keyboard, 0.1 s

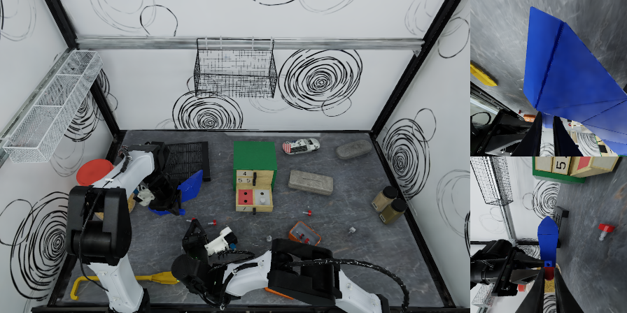R -114 759 367, -16 11 98, 12 99 -9, 15. L -179 760 417, 28 95 -13, 22 6 97, 16. Camera 861, 1 76 64, 100 -1 0

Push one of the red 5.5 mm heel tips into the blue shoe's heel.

R> x15 L> x16
